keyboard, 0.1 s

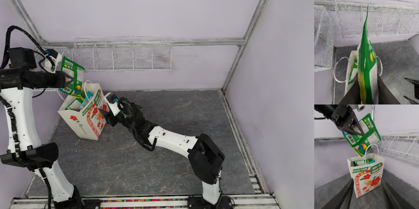R -234 566 460, -81 2 58, 58 0 81, 58. L -394 476 539, 24 64 73, 97 -14 -20, 24. Camera 881, 0 77 64, 100 0 0

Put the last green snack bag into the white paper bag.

L> d1 f11 w1 k2 x7
